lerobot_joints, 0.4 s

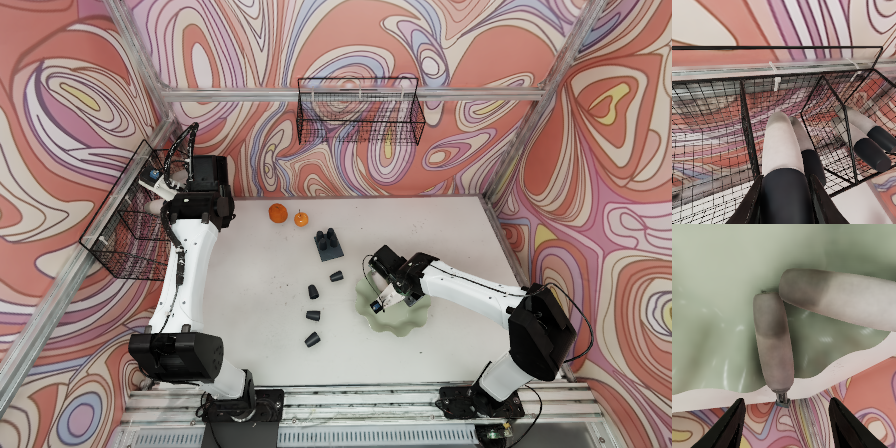R joints 43 94 66 -52 29 -82, 290 -146 108, 44 -25 -86, 79 56 24, 60. L joints 1 89 103 -58 -56 -50, 359 449 387, 38 83 -40, 92 -34 18, 32. Camera -119 65 896, 63 0 -78, -1 -100 -1
{"right_j1.pos": 43.2, "right_j2.pos": 94.0, "right_j3.pos": 66.0, "right_j4.pos": -52.0, "right_j5.pos": 29.2, "right_j6.pos": -81.8, "right_grip.pos": 63, "left_j1.pos": 1.0, "left_j2.pos": 88.8, "left_j3.pos": 103.1, "left_j4.pos": -58.3, "left_j5.pos": -55.7, "left_j6.pos": -50.4, "left_grip.pos": 33}

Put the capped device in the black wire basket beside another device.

{"right_j1.pos": 41.8, "right_j2.pos": 99.3, "right_j3.pos": 68.0, "right_j4.pos": -51.6, "right_j5.pos": 29.2, "right_j6.pos": -83.4, "right_grip.pos": 52, "left_j1.pos": 4.5, "left_j2.pos": 96.1, "left_j3.pos": 109.8, "left_j4.pos": -64.6, "left_j5.pos": -50.8, "left_j6.pos": -59.1, "left_grip.pos": 0}
